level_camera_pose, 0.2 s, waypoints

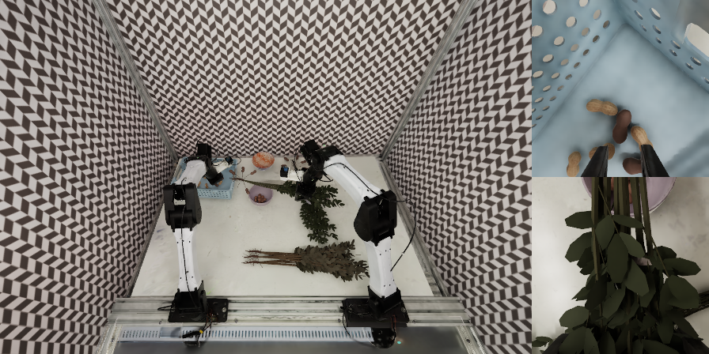R 121 746 525, -35 94 5, 20 2 98, 78. L -257 841 682, 11 90 43, 60 28 -75, 26. Camera 888, -2 78 63, 100 2 0
R530686381465594505520502598078 L436710420511590543560528425026

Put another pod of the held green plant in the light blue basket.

R530687381465593505520502598074 L436703419511590541560527425027
